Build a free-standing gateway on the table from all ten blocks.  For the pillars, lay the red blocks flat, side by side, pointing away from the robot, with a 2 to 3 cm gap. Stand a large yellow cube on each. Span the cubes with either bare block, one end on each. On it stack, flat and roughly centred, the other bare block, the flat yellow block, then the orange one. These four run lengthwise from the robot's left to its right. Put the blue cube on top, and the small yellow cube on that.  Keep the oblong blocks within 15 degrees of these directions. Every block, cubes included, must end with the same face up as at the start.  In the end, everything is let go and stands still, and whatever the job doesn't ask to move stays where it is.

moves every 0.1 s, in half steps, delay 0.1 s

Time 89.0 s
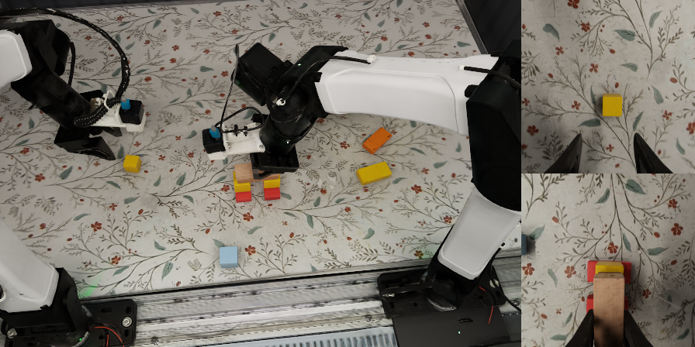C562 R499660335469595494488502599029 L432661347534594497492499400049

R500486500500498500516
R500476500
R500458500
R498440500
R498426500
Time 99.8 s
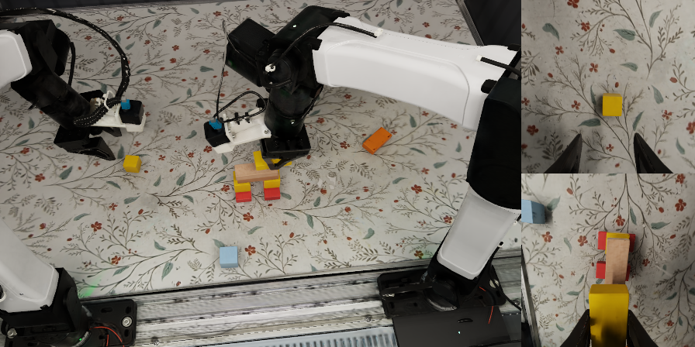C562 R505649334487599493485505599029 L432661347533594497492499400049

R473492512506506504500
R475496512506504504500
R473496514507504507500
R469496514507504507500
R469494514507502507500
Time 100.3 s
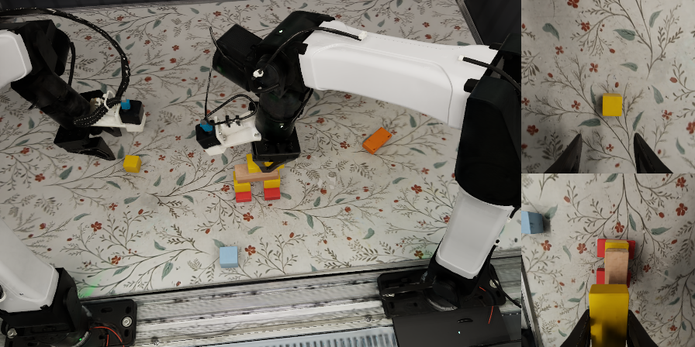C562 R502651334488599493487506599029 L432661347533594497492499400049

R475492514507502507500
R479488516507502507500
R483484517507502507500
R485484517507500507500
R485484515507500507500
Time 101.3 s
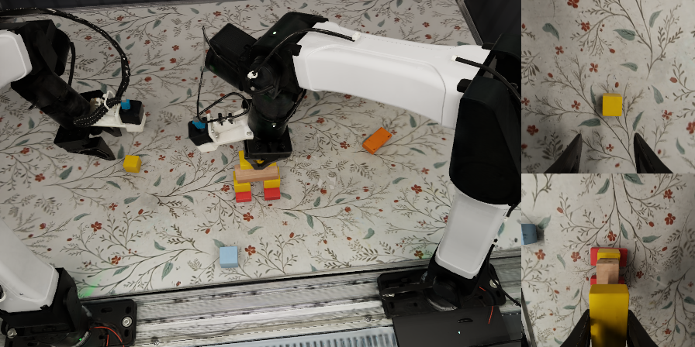C562 R499651335486599496489503599029 L432661347533594497492499400049

R498496500
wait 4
R500506498
R498514496
R500514496
R502522494
R507526493
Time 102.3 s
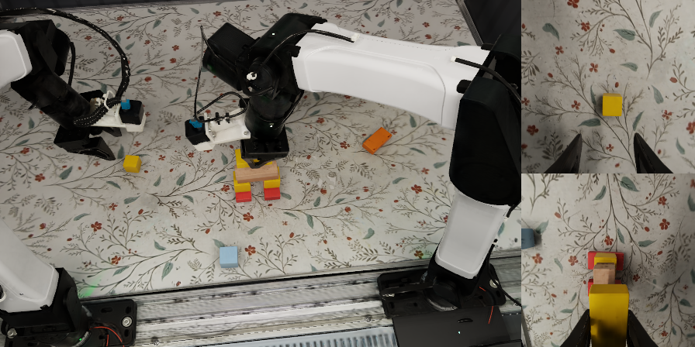C562 R498651336484599497488501599029 L432661347533594497492499400049

R507526493
R506524494
R506524494
R508526495
R508526495
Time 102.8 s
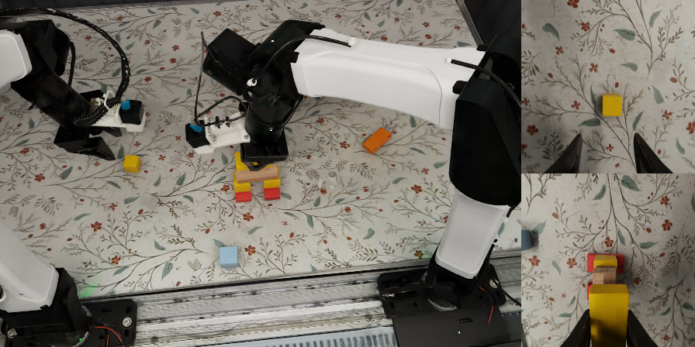C562 R497653335484599498488500599029 L432661347533594497492499400049

R508522495
R506520494
R508520495
R508518495
R510518495
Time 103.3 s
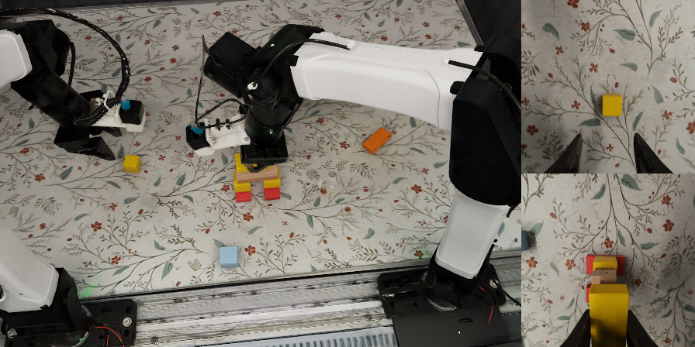C562 R497654336483599498488500599029 L432661347533594497492499400049

R511518493496500496500
R511518493496500496500
R508514495
R504508498
R502504500
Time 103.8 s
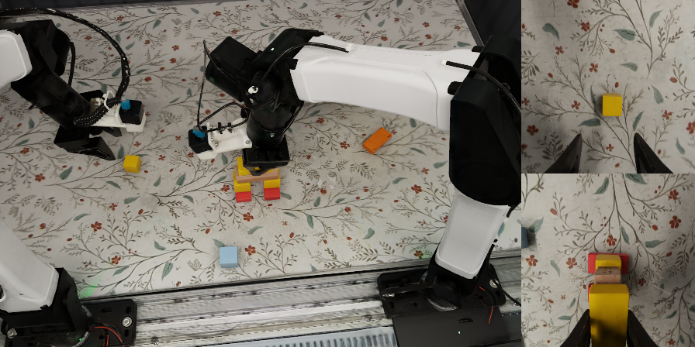C562 R498656335484599497488501599029 L432661347533594497492499400049

R502504498
R502504498
R502504500
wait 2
R500500500500500498526
R500498500500500498526
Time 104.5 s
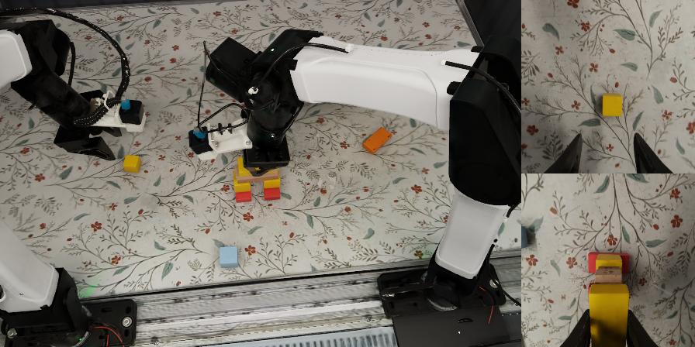C562 R498656335485599497488501599034 L432661347533594497492499400049

R500486500500500500516
R500474500
R500456500
R498440502
R498424502
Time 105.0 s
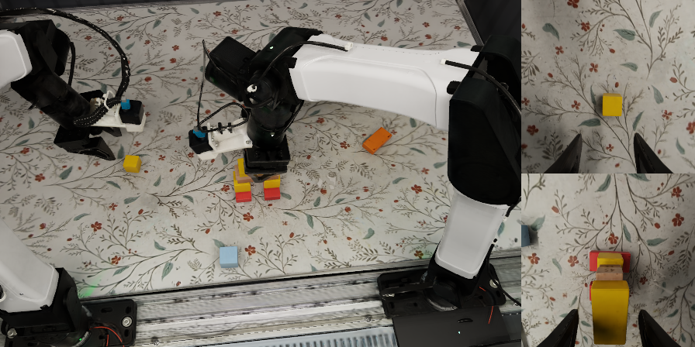C562 R498655335485599496488502599054 L432661347533594497492499400049

R502418498
R530430504498508498500
R557444511498516498500
R583464517498526498530
R594466524500534500530
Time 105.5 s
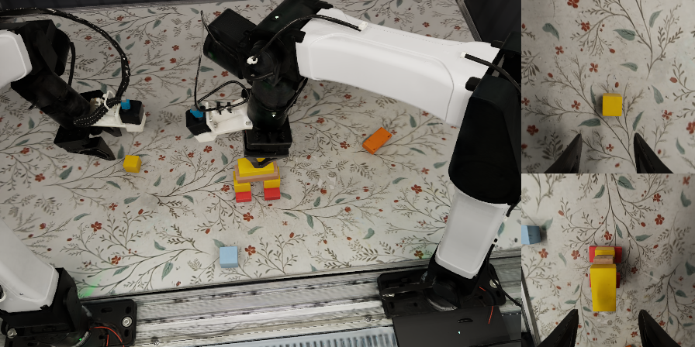C562 R501646337486599497492502600062 L432661347533594497492499400049

R591472519502534502515
R587482521502532502500
R586492523502532502500
R584494529504534502500
R580494532506534504500
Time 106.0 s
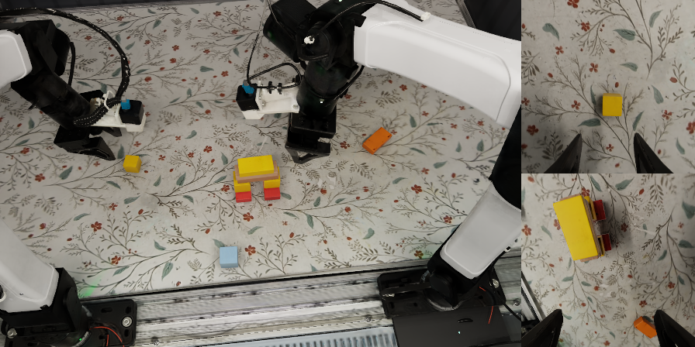C562 R519645342487599498515504599084 L432661347533594497492499400049

R578496532508534505500
R578498532508534505500
R578502532508532505500
R576504534508532505500
R576506534508532503500
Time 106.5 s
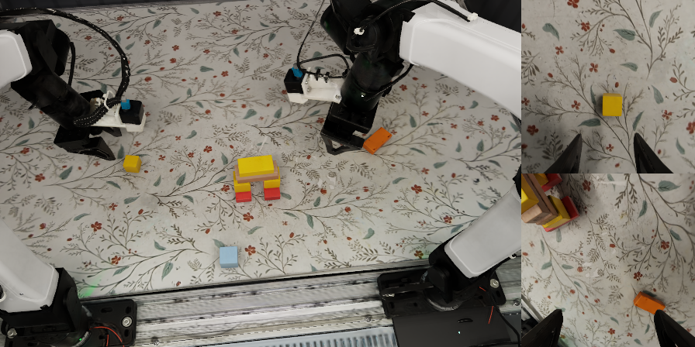C562 R536649348487599500538505592084 L432661347533594497492499400049

R574508534508532503500
R572512534510532503500
R572514534510530503500
R546504524510520503500
R538504523510520503500
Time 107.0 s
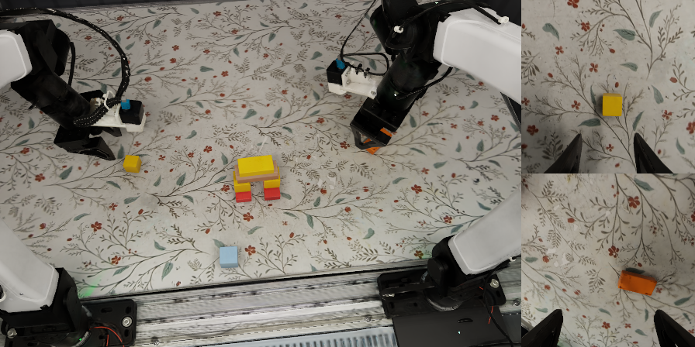C562 R552655353488599503558505581084 L432661347533594497492499400049

R532508523510520503500
R535512519508522501500
R535512519508522501500
R525506518508516501500
R519508516506514500500
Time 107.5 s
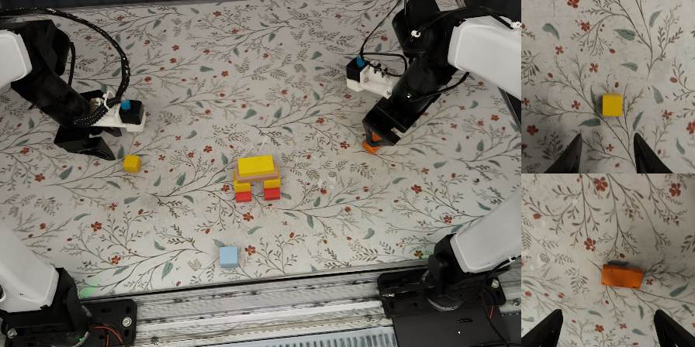C562 R558659356488599506567504574084 L432661347533594497492499400049

R513508513506512500500
R511512509504510500500
R511514507502510500500
R511514509502510498500
R509514509502510498500
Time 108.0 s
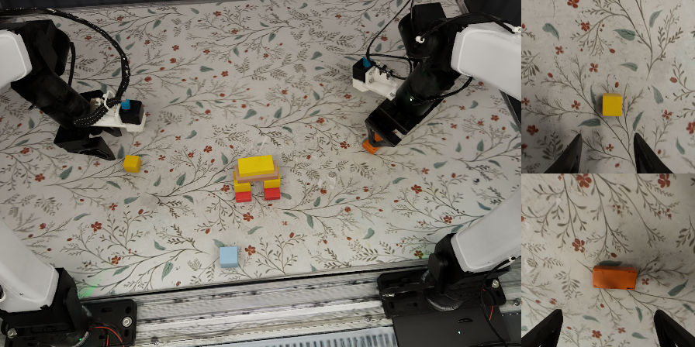C562 R561661357488599508572503570084 L432661347533594497492499400049

R507510507502508498500
R508506505502506498500
R507500507
R508500505
R506500504
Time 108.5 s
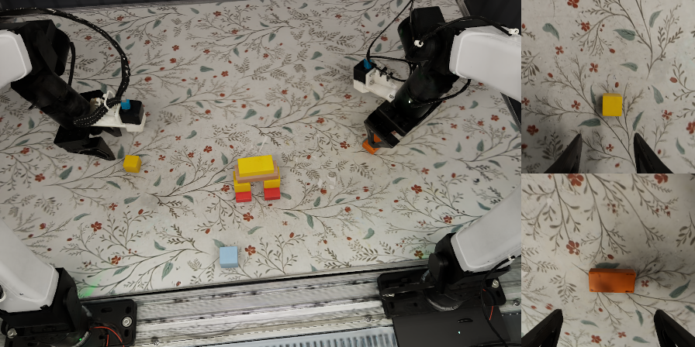C562 R561663357488599509573503568084 L432661347533594497492499400049

R506498502
R504498502
hold
hold
hold
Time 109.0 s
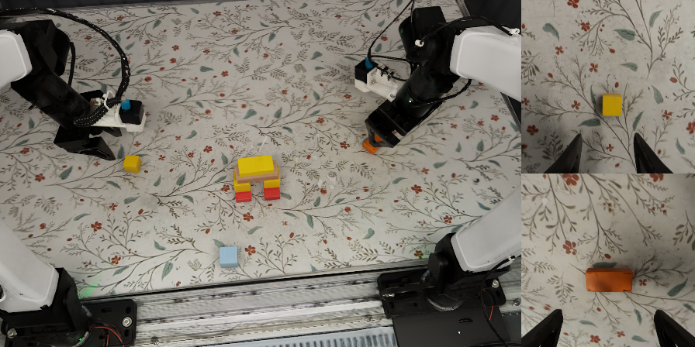C562 R562663358489599509574502567084 L432661347533594497492499400049

hold
R498514504
R495530508
R493544509
R491546507
R491538511
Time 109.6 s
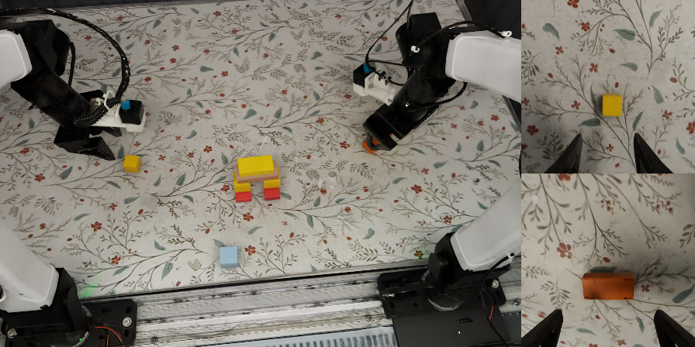C562 R562668358489599508575502566084 L432661347533594497492499400049

R493522511
R493518511
R491516507
R492520503
R492522501
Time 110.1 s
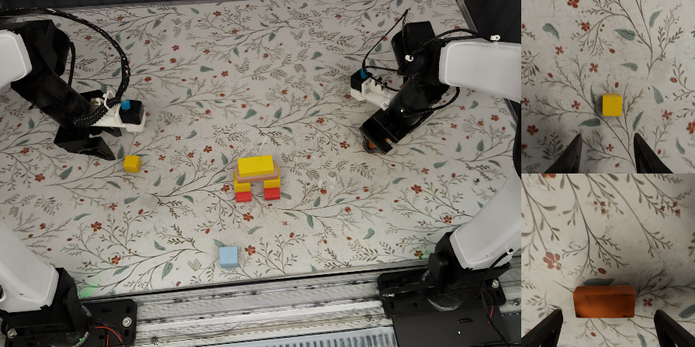C562 R561672360489599510575502566084 L432661347533594497492499400049

R492522501
R490520503
R490514503
R492508501
R492504499502498500494
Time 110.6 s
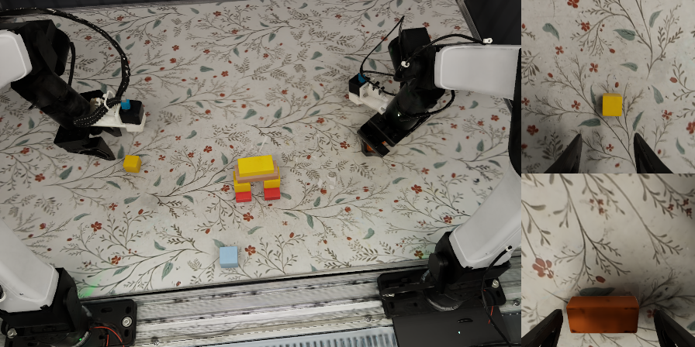C562 R561675360489599510575502566084 L432661347533594497492499400049

R492504497500498500494
R492504497500498500488
R492502497500498502488
R494502498500498502488
R496502498500498500488
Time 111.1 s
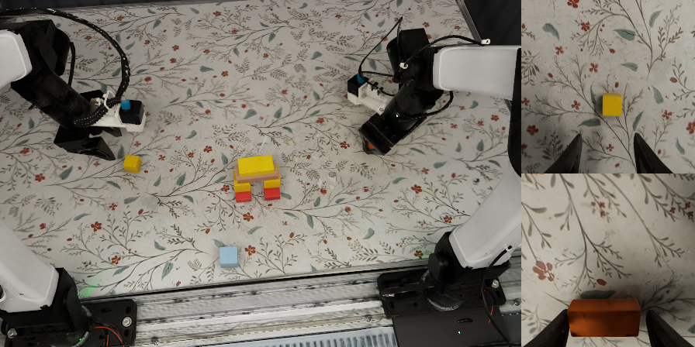C562 R561676360489599510575501566067 L432661347533594497492499400049

R496500498500498500488
R496500500500498502488
R498500500500500502488
R500500500500500500494
R500500500500500500494
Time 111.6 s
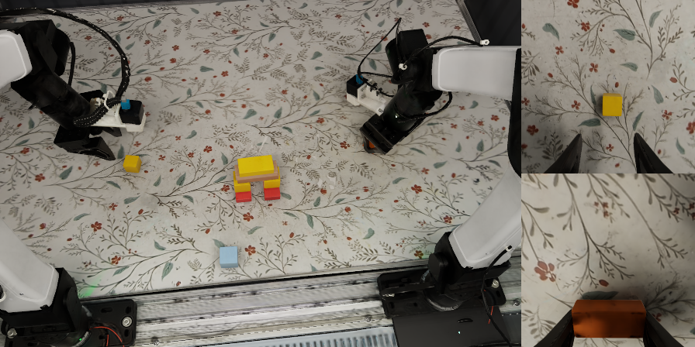C562 R560676360489599510575501566057 L432661347533594497492499400049

R500500500500500500494
R500500500500500500504
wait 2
R500490500
R500482500
R500462500
R500440500
R490416499502504502500
R482396501504510502500
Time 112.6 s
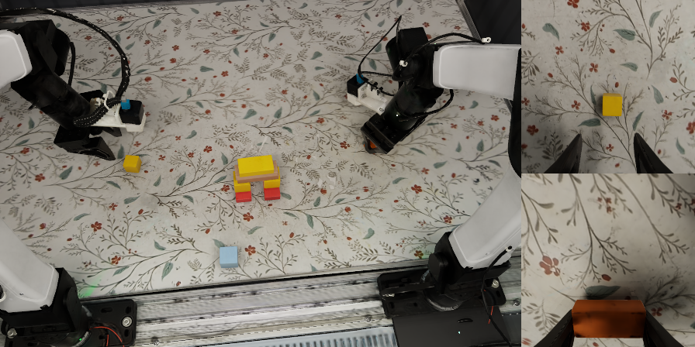C562 R560673359489599508575502566058 L432661347533594497492499400049

R453390484504520500500
R432392467500528500500
R423412456498532500500
R433428457498534498500
R443438463498536498500
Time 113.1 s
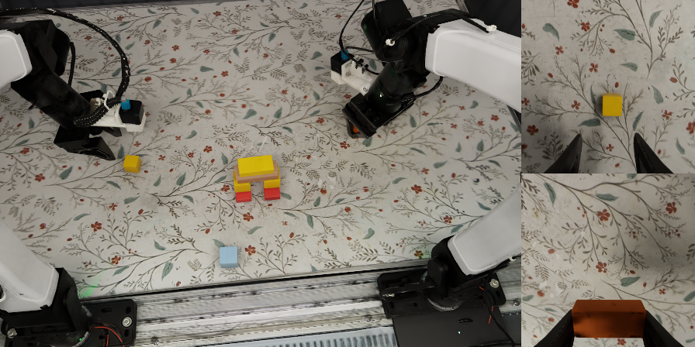C562 R547657356489599511579502561058 L432661347533594497492499400049

R466452477500530496500
R461452481502530498500
R453452480504530498500
R438450475504530498500
R453458484506526498500
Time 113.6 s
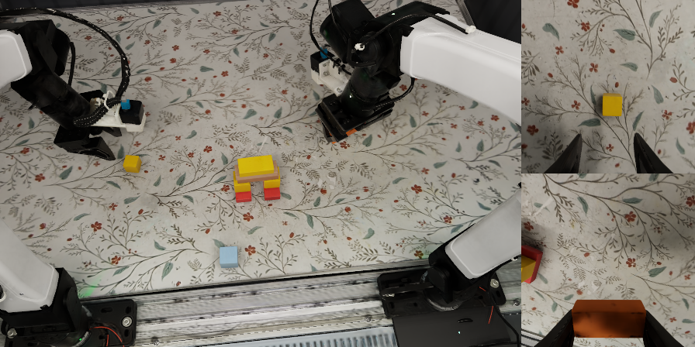C562 R535651349492599511587502550058 L432661347533594497492499400049

R457466485504528498500
R453474482502530496500
R437470479502530496500
R451474486502524498500
R453476486504528498500
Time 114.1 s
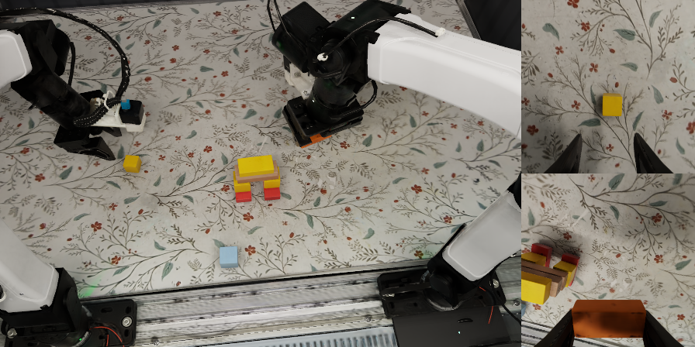C562 R521647343493599512591502540058 L432661347533594497492499400049

R451478484504530496500
R435476479504530496500
R449480484504524498500
R461484489504526496500
R470488494504526496500
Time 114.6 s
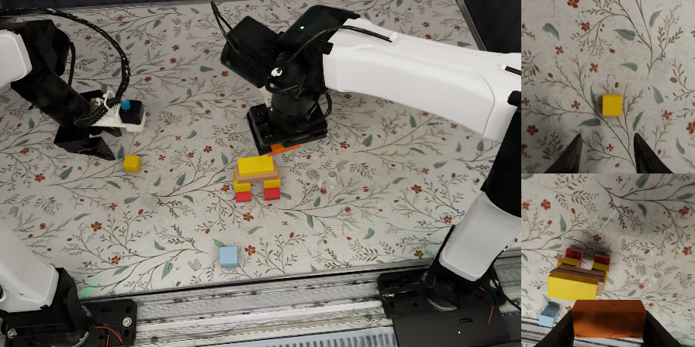C562 R509645338494599512595502530058 L432661347533594497492499400049

R466488497506526496500
R466488493506520498500
R476486496506518498500
R484490501506516498500
R488492505506514496500
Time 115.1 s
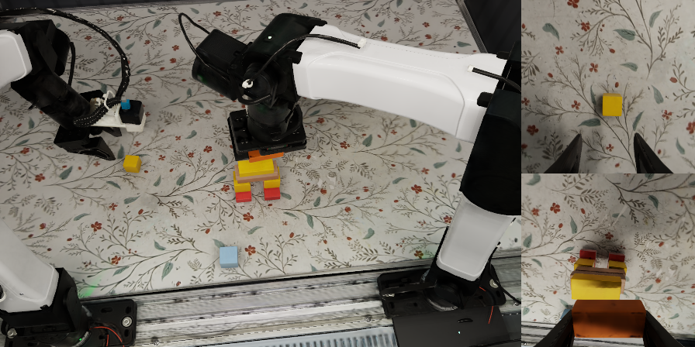C562 R502646335496599512598501519058 L432661347533594497492499400049

R490496505506512496500
R489496507506510496500
R490496505506510498500
R487494507506508498500
R491492509506506498500
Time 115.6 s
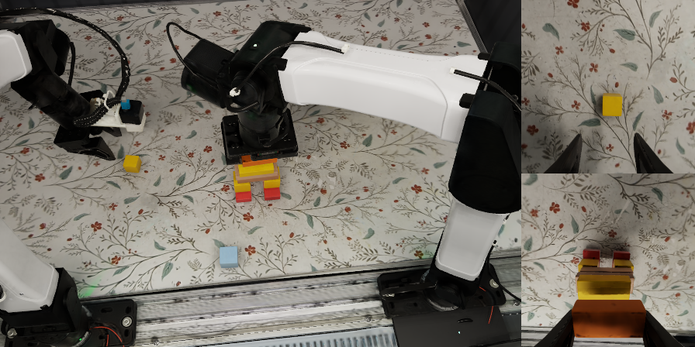C562 R499648333499599512599500514058 L432661347533594497492499400049

R493488511508504501500
R497486512508504501500
R497486512508504501500
R497486512508502501500
R497486512508502501500
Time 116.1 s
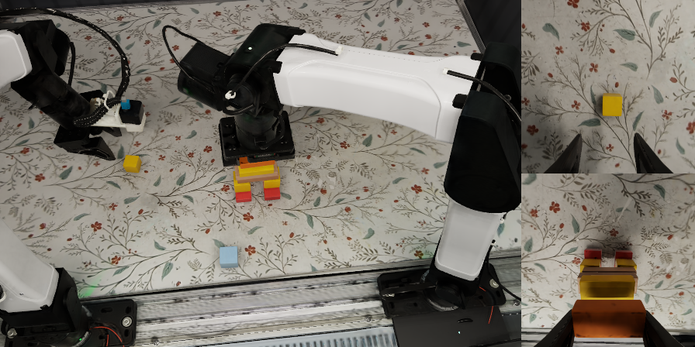C562 R499648333499599512599499512058 L432661347533594497492499400049

R497486512508502501500
R497488508
R502494504
hold
hold
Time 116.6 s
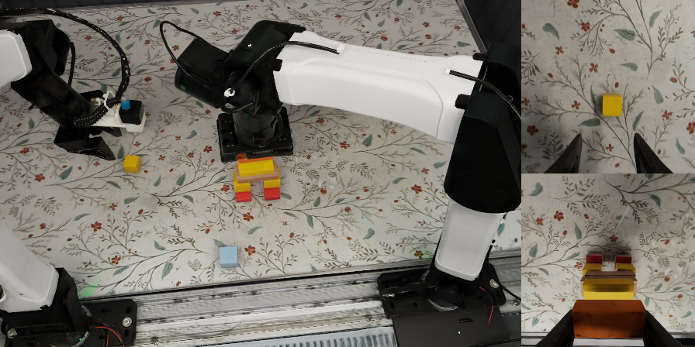C562 R498647335499599516599499512058 L432661347533594497492499400049

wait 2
R502508498
R502516500
R502516500
R502522498
R502524500
R502524500
